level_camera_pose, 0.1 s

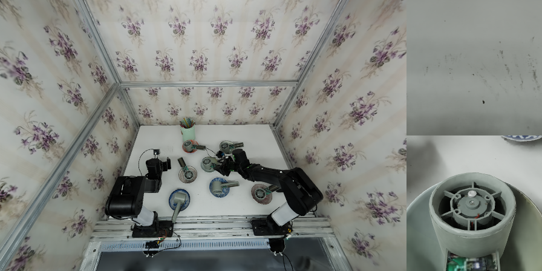R 91 801 444, -71 58 40, 49 0 87, 50. L -271 816 493, -14 43 89, 99 6 13, 90. Camera 896, 0 76 65, 100 -1 0
R523700361429558540549500587050 L432704373486543589599506513090

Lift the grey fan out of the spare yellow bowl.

R523704360429559539549500587050
